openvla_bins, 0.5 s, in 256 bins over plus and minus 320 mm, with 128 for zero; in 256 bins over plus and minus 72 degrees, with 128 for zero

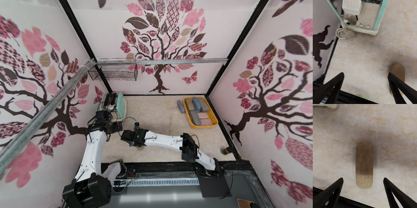R -132 266 699, -17 30 94, 97 -14 22, 91. L -317 186 682, -14 27 95, 95 -25 21, 94. Camera 801, -1 -64 -77

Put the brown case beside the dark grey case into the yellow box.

129 142 147 128 128 128 246 128 128 128 128 128 128 254
